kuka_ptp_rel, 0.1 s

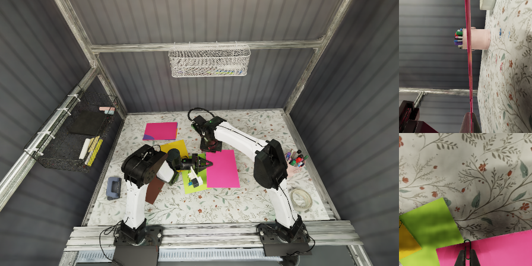R joints 41 127 114 -70 11 51, 365 -23 109, 21 -5 -98, -18 -98 2, 6. L joints -27 124 39 82 62 89, 288 -12 100, 0 -100 -3, -6 3 -100, 0. Camera -79 23 821, 62 2 -79, -1 -100 -3

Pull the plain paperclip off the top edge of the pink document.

R: PTP_REL {A1 -0.23, A2 0.25, A3 0.29, A4 0.36, A5 0.42, A6 -0.30}
R: GRIP(1.0)
L: PTP_REL {A1 0.00, A2 -0.16, A3 -0.01, A4 -0.29, A5 0.01, A6 0.15}
L: GRIP(0.0)
